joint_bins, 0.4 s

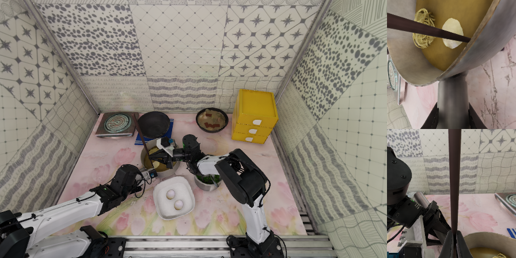R joints 38 120 65 52 -56 -1, 311 118 168, -8 100 -2, 100 8 -5, 6. L joints -33 70 24 -2 -23 49, 280 203 57, 72 -1 -70, -66 -33 -67, 30. Camera -46 -58 800, 63 -1 -78, 0 -100 1

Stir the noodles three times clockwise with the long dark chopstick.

127 165 182 126 127 127 0 128 128 128 128 128 128 0
